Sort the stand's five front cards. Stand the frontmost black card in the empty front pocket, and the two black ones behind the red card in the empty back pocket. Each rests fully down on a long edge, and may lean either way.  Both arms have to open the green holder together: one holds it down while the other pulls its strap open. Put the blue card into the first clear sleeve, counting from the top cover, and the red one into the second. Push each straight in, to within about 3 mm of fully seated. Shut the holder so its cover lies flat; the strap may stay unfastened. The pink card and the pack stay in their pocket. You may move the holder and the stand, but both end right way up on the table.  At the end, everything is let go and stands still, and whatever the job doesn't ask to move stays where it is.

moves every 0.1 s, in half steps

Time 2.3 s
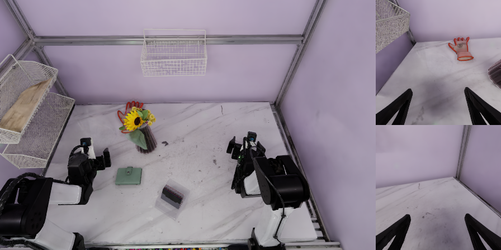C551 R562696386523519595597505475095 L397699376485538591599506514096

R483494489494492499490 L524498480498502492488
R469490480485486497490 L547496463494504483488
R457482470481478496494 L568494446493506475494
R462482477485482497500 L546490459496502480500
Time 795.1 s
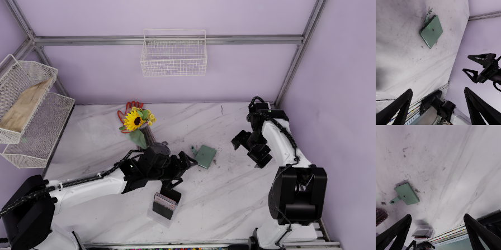C551 R554687357490599509566513426092 L498685343571563532555423533095

hold
hold
hold
hold
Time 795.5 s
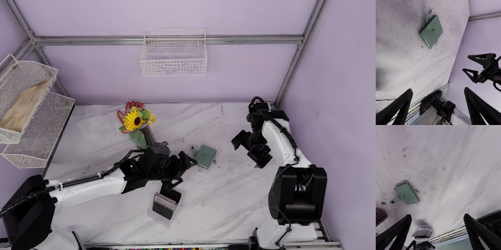C551 R554687357490599509566513426092 L498685343571563532555423533095

done
